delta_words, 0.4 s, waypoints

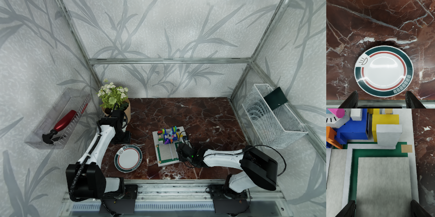R 139 862 350, -11 82 56, 98 -1 20, 71. L -243 748 368, 1 99 13, 100 -1 0, 61. Camera 902, 0 77 64, 100 1 0

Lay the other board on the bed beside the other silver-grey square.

R left 2 up 2 away 1 tipleft 1 close 41 L right 0 tipaway 0 close 1
